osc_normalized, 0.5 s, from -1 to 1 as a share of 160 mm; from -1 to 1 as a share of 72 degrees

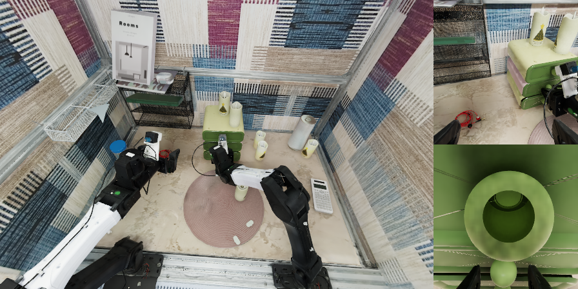R 492 6 115, 93 2 -37, 3 -100 3, 47. L 329 215 291, 94 -26 -22, -26 -96 0, 86. Camera -99 6 817, 66 3 -75, 7 -100 1

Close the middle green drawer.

[-0.012, 0.000, -0.004, 0.000, 0.000, 0.000, -0.01, -0.001, 0.000, 0.003, 0.000, 0.000, 0.000, -0.86]
